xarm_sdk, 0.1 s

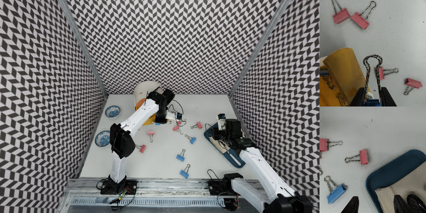R 295 -276 152, 70 7 -71, 10 -99 0, 46. L 336 53 189, 13 -12 -98, -98 12 -14, 20. Camera -103 64 880, 63 1 -78, 1 -100 -1
right.set_servo_cartesian([295.0, -275.9, 152.4, -179.9, -44.9, 5.8])
right.set_gripper_position(419)
left.set_servo_cartesian([335.7, 52.7, 189.3, -171.8, -5.9, -97.7])
left.set_gripper_position(184)

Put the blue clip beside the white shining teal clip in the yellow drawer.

right.set_servo_cartesian([294.9, -275.9, 152.4, -179.9, -44.9, 5.8])
right.set_gripper_position(421)
left.set_servo_cartesian([366.8, 86.1, 232.6, -167.2, -10.4, -96.7])
left.set_gripper_position(46)
